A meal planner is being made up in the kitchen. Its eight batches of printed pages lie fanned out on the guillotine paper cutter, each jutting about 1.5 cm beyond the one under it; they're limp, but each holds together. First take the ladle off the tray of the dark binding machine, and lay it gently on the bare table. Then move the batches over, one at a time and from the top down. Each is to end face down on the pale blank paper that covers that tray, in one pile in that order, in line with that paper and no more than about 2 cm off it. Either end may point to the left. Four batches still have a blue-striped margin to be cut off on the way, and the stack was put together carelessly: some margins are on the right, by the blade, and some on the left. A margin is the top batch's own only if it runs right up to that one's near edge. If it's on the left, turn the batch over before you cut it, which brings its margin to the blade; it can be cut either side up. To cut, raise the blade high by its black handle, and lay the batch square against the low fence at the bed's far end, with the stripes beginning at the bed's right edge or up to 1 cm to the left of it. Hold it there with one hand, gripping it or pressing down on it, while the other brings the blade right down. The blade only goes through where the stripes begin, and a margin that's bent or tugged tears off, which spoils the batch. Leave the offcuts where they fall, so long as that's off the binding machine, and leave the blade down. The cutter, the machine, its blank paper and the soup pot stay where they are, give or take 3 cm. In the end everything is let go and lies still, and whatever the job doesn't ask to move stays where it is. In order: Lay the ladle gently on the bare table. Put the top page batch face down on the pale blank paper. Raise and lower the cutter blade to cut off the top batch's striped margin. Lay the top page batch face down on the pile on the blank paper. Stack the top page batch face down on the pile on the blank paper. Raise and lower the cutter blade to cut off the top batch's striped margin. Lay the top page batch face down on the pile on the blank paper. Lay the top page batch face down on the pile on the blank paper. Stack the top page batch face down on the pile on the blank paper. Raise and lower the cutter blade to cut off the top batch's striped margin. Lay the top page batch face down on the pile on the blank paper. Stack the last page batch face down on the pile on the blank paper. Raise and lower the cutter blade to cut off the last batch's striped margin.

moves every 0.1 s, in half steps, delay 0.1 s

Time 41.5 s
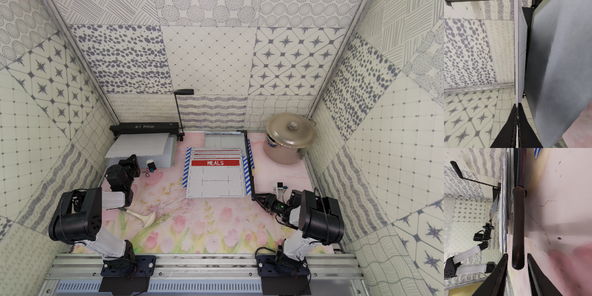C550 R543710350421526556531595498032 L396687391491514599499599486002

L511542488500506500498
L509548488498506500498
L509550488496506499498
L509544488496506499498
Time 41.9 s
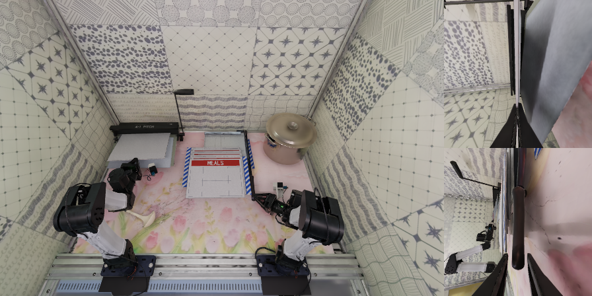C550 R543710350421526556531595498032 L397692390492515599499599485002

L508538489496504501498
L506536489494504501498
L507538487494504499498
L507542487492504498498
